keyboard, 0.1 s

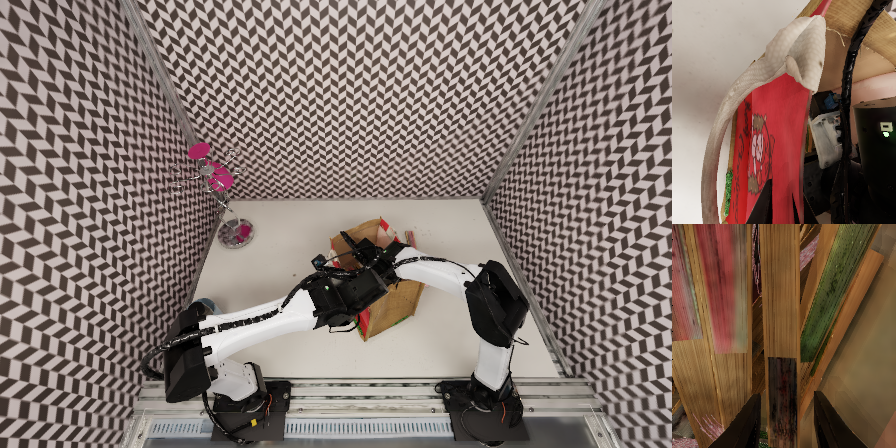R 143 811 409, 12 96 24, 72 -25 64, 37. L 25 679 350, 10 71 69, 74 -52 42, 12. Camera 872, -1 77 64, 100 1 0

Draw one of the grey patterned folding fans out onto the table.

L> x12
